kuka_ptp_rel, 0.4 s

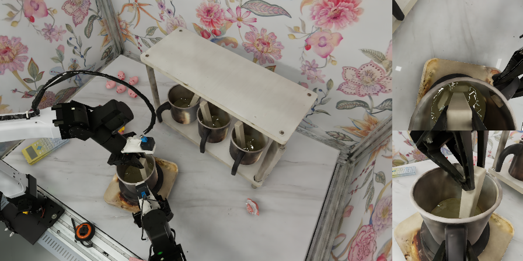R joints 52 66 13 36 -3 -1, 202 -31 130, 53 79 -30, 83 -56 0, 18. L joints -39 89 73 -45 20 25, 261 22 168, 13 -55 -83, -94 -33 7, 23. Camera 51 -301 880, 47 28 -84, 51 -86 0

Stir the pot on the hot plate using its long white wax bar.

R: PTP_REL {A1 -0.04, A2 0.04, A3 0.00, A4 0.06, A5 0.43, A6 0.16}
R: GRIP(0.0)
L: PTP_REL {A1 8.56, A2 -2.83, A3 -2.15, A4 -6.19, A5 5.85, A6 12.34}
L: GRIP(0.0)
